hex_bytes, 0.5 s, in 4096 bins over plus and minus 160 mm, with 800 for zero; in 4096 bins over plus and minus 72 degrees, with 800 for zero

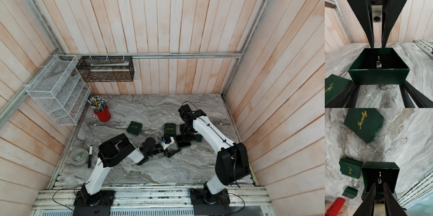R 123 781 399, -8 99 7, 29 9 -95, 18. L 78 847 391, 96 11 27, 26 9 -96, 79. Camera 913, -1 78 63, 100 1 0

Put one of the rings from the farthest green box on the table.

8078098E57FC8017FECF0800800800800800800339
